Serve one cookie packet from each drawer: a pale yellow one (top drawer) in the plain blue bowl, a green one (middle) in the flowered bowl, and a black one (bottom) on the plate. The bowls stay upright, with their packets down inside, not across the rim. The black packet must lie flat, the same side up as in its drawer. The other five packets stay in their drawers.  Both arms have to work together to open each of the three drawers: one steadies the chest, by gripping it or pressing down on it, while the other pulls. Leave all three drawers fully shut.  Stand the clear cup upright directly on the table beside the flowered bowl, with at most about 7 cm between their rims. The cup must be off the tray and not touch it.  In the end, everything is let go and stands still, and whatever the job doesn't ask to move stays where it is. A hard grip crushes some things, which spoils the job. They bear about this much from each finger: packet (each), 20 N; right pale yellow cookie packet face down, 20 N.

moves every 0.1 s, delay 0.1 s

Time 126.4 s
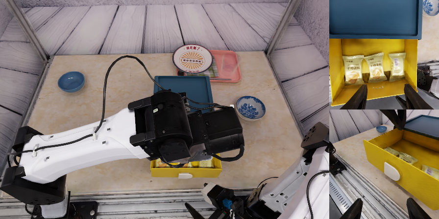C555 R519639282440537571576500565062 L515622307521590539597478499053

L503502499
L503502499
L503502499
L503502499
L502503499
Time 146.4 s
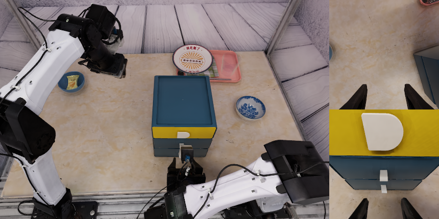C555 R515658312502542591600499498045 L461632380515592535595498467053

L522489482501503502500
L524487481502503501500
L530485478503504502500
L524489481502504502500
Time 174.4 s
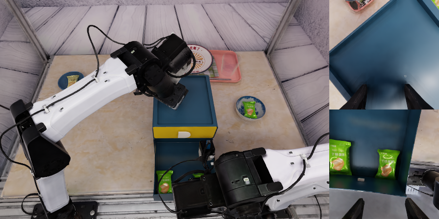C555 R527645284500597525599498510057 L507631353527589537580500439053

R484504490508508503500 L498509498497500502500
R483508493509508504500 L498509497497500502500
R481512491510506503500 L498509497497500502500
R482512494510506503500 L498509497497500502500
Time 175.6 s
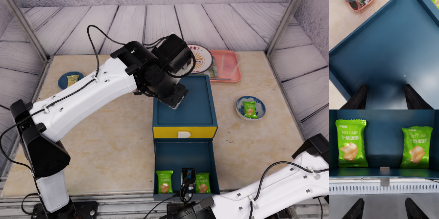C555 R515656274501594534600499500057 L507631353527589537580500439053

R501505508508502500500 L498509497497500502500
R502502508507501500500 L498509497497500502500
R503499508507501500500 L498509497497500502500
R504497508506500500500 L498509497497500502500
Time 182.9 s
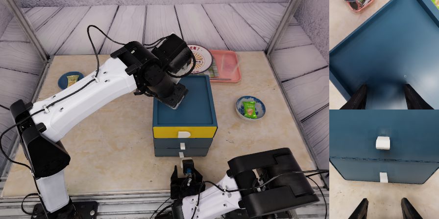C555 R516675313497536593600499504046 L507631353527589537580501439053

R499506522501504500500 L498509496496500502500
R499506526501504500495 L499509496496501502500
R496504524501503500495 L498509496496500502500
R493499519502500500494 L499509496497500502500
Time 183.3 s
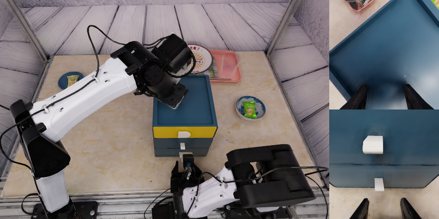C555 R518678318502537593600499498043 L507631353527589537580501439053

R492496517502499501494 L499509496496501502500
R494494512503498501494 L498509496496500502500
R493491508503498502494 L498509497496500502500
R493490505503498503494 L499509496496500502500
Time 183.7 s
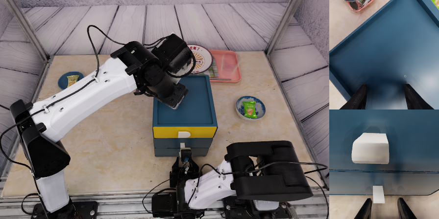C555 R517680322503538592600496498034 L507631353527589537580501439053

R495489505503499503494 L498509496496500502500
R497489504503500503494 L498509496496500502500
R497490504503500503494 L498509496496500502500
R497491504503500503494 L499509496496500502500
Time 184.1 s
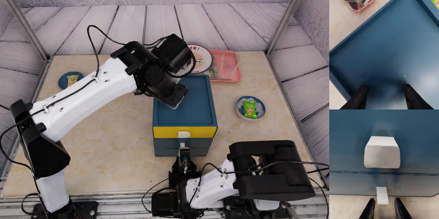C555 R516679322501538592600497500025 L507631353527589537580501439053

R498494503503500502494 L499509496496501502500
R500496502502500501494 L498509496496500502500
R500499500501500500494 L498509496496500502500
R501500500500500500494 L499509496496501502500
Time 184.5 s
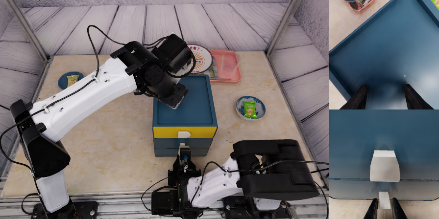C555 R516678323500536593600500500017 L507631353527589537580501439053

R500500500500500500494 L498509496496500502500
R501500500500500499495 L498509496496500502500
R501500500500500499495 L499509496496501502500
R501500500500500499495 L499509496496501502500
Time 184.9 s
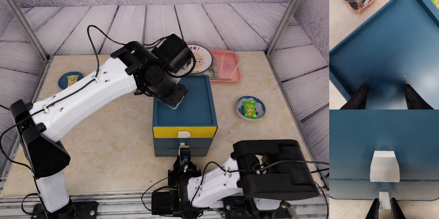C555 R515678323500536593600500500015 L507631353527589537580501439053

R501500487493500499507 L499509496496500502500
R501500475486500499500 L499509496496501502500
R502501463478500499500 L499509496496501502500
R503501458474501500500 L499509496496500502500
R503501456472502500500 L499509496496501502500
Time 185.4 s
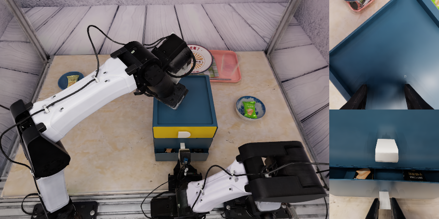C555 R515677317499546589600499502015 L507631353527589537580501439053

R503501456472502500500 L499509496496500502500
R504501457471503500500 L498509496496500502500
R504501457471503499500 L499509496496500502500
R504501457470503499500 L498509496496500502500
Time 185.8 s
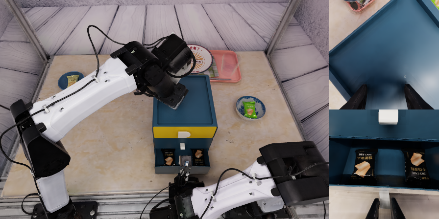C555 R515677305498567575600500502015 L507631353527589537580501439053

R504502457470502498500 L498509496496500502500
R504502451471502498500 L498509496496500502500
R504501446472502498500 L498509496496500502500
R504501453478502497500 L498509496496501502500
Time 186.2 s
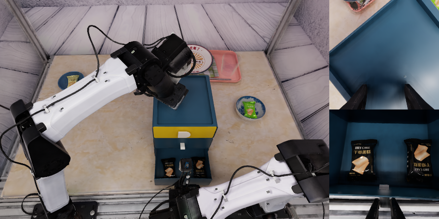C555 R515677294498582557600501502015 L507631353527589537580501439053

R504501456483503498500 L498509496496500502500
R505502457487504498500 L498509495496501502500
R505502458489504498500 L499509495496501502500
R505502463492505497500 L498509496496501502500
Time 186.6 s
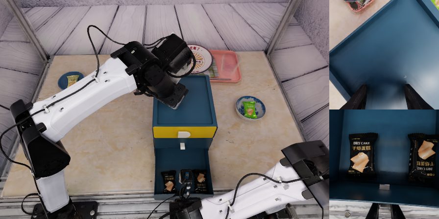C555 R515677283496589546600502504014 L507631353527589537580501439053

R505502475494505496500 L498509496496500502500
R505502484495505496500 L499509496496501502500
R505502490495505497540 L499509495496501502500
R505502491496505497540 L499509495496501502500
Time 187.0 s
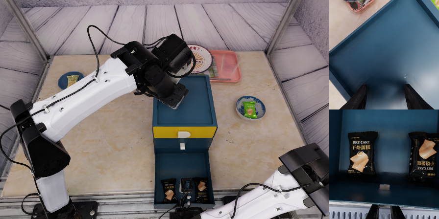C555 R515677277497590544600502504023 L507631353527589537580501439053

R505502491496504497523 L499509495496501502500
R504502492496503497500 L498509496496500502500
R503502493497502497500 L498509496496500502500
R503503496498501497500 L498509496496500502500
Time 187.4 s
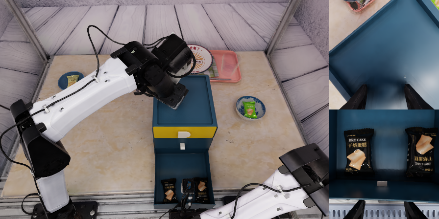C555 R516677276499591542600501500055 L507631353527589537580501439053

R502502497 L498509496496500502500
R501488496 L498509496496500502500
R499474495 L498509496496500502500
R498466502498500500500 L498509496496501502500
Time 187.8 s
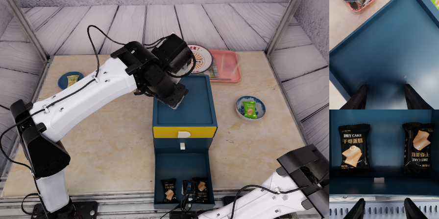C555 R516676274501591540600499499055 L507631353527589537580501439053

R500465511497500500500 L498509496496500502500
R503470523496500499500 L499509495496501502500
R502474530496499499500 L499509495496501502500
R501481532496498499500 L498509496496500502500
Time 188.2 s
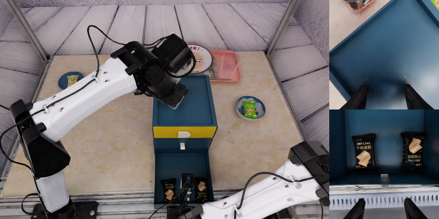C555 R514667277502593537600500496055 L507631353527589537580501439053

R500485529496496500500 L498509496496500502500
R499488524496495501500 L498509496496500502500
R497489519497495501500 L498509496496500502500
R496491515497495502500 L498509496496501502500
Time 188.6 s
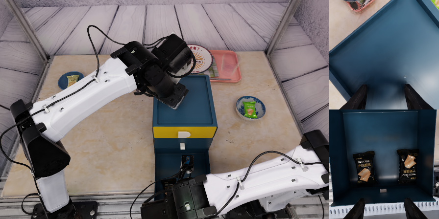C555 R515663286504594533600498494055 L507631353527589537580501439053

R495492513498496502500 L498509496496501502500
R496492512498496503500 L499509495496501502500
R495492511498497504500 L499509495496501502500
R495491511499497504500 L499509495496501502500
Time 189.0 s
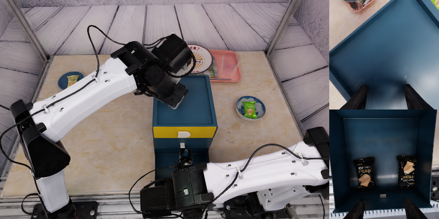C555 R515663290506595531600496495055 L507631353527589537580501439053

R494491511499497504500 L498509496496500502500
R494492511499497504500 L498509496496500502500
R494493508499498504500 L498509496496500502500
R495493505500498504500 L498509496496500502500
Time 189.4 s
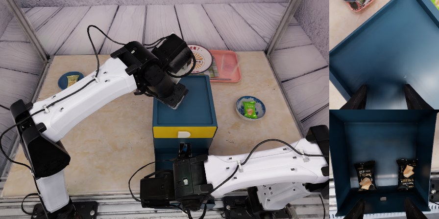C555 R515662293506595529600495496055 L507631353527589537580501439053

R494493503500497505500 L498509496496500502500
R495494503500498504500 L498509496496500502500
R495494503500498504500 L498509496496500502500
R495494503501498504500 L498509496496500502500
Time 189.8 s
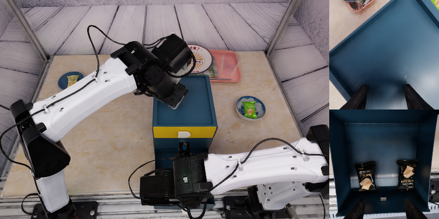C555 R515662293506596529600495496055 L507631353527589537580501439053

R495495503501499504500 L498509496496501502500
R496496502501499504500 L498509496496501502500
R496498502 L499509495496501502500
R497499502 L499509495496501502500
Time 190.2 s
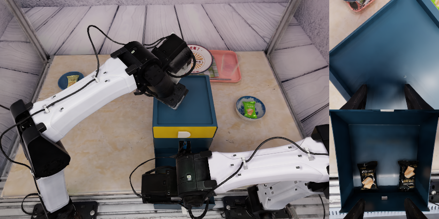C555 R514660293502596529600498498055 L507631353527589537580501439053

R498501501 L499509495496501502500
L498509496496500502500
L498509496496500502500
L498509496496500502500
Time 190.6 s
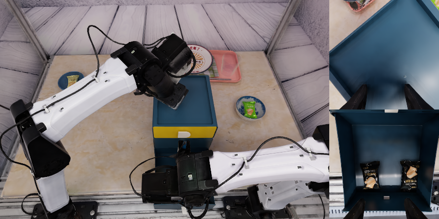C555 R513660293501596529600500498055 L507631353527589537580501439053

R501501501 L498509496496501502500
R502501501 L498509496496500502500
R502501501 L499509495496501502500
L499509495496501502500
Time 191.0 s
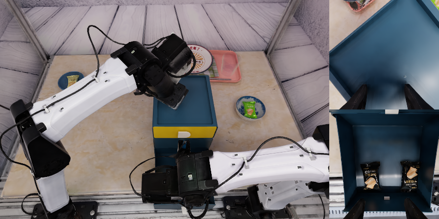C555 R513660294501596529600500498055 L507631353527589537580501439053

R502501500 L498509496496501502500
R502501500 L498509496496500502500
R502501500 L499509495496500502500
R502501500 L499509495496501502500
R502501500 L498509496496500502500
L498509496496500502500
L498509496496500502500
L498509496496500502500
L498509496496500502500
R492510503500498502500 L498509496496500502500
R484519506500497505500 L498509496496500502500
R475529509500495508500 L498509496496500502500
R468534510500494510500 L498509496496500502500
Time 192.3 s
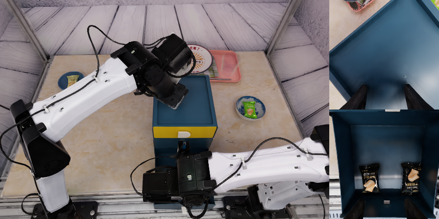C555 R513664295500596529600501498055 L507631353527589537580501439053

R470526507500494509500 L498509496496500502500
R474528503500495507500 L498509496496500502500
R477531501499496506500 L498509496496500502500
R482533500499497504500 L498509496496500502500
